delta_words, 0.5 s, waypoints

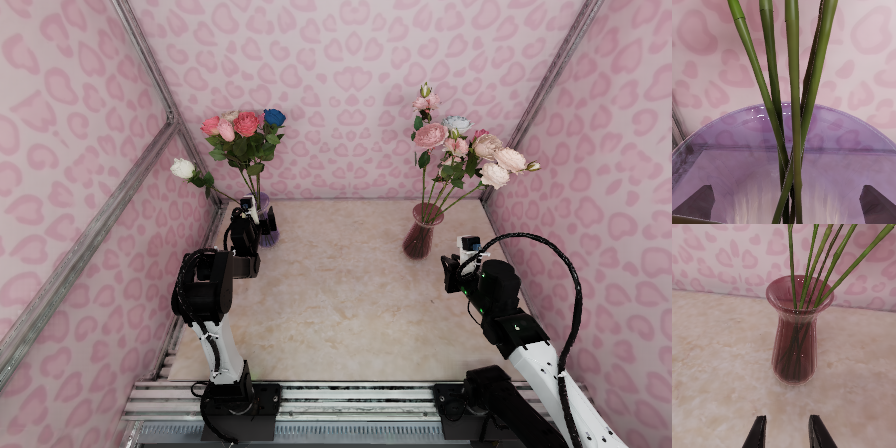R 297 645 409, -16 37 91, 99 0 17, 25. L -283 710 657, -4 10 99, 100 0 4, 93. Camera 885, -1 77 64, 100 2 0

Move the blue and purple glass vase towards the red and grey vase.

R right 0 tipaway 0 open 1 L left 1 down 19 tipnear 3 open 1
